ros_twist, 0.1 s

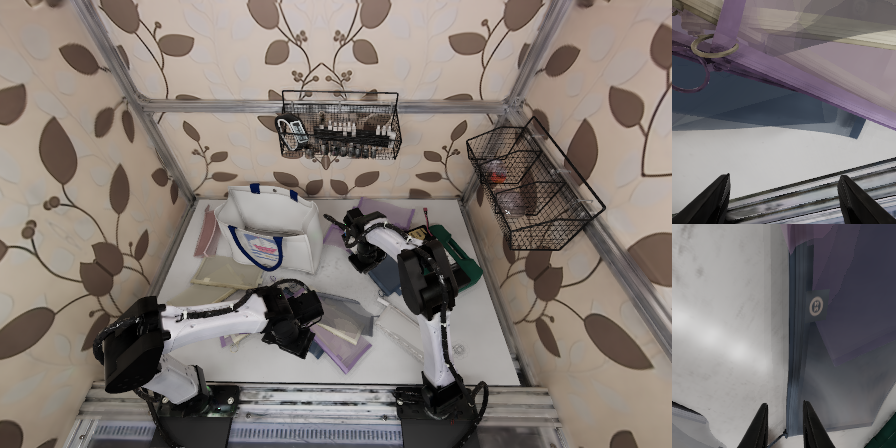R 377 -149 48, 5 -9 -99, 59 -80 10, 23. L 128 73 71, 1 -1 -100, -36 -93 1, 76. Camera -122 -57 896, 63 1 -78, 1 -100 -1

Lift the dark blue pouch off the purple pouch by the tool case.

right_twist: {linear: {x: -0.004, y: 0.000, z: 0.002}, angular: {x: 0.01, y: 0.03, z: 0.02}}
right_gripper: {position: 0.023}
left_twist: {linear: {x: 0.000, y: 0.000, z: 0.000}, angular: {x: 0.00, y: 0.00, z: 0.00}}
left_gripper: {position: 0.075}
